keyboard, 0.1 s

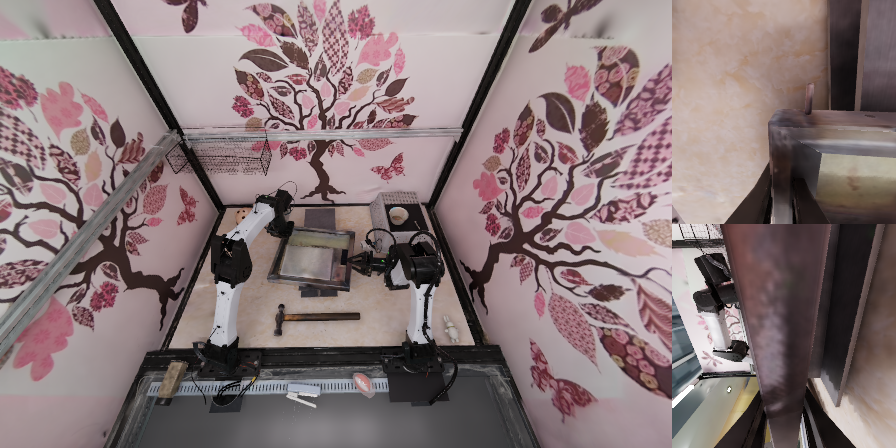R 48 800 472, -100 1 10, 1 100 -1, 33. L -237 799 604, -1 99 15, 99 3 -13, 18. Camera 899, -1 76 65, 100 1 0

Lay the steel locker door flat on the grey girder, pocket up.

R> f3 k1 x33 L> f4 s1 x18
